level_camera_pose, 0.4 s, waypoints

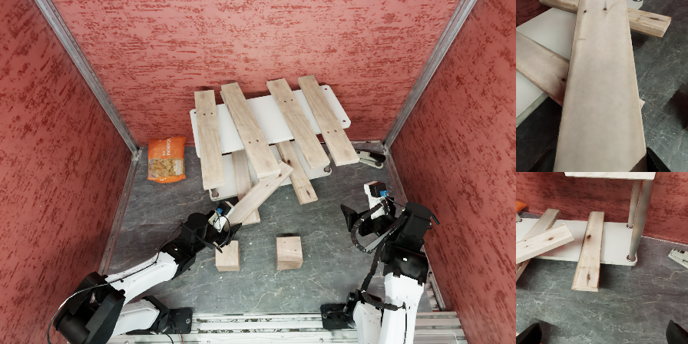R 277 720 369, -32 42 85, 94 1 35, 91. L -103 872 387, 60 46 65, 73 1 -68, 61. Camera 1005, -1 83 56, 100 2 0
R569680342468542585594501535091 L474718347560546565573501432061

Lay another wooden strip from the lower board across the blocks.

R569690346464535587593501538093 L475713333585539534537501407047
